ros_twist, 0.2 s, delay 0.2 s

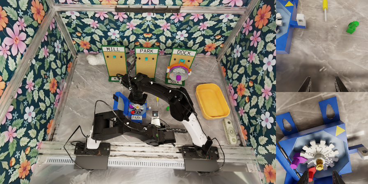R 269 54 78, -2 -2 -100, -30 -95 2, 35. L 150 -60 50, 72 -11 -68, -3 -99 13, 32. Camera -187 37 990, 51 2 -86, 3 -100 0

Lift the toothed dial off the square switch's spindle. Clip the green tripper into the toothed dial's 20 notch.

right_twist: {linear: {x: 0.000, y: 0.000, z: 0.000}, angular: {x: 0.00, y: 0.00, z: 0.00}}
right_gripper: {position: 0.035}
left_twist: {linear: {x: 0.057, y: -0.063, z: -0.040}, angular: {x: 0.10, y: -0.52, z: -0.42}}
left_gripper: {position: 0.032}
